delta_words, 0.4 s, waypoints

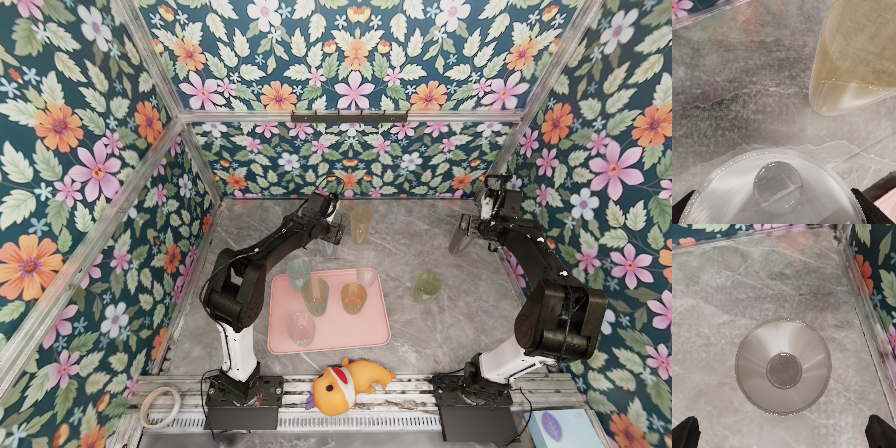R 452 693 548, 12 77 62, 98 1 -19, 92. L -22 737 580, 28 77 58, 90 0 -44, 82. Camera 888, 0 78 63, 100 0 0

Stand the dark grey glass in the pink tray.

R right 0 tipaway 0 open 1 L left 2 up 32 near 4 tipaway 0 close 6
